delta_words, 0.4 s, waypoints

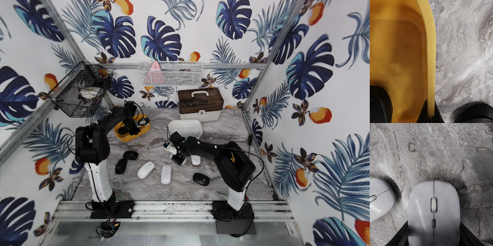R -44 756 326, -26 96 13, 49 1 87, 55. L -338 724 492, -2 100 9, 59 9 -80, 4. Camera 796, 0 78 63, 100 0 0

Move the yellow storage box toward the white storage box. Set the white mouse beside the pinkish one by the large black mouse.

R right 19 up 54 near 53 tipaway 2 cw 39 tipleft 2 close 40 L right 62 up 55 near 100 tipaway 2 cw 44 tipright 1 close 4
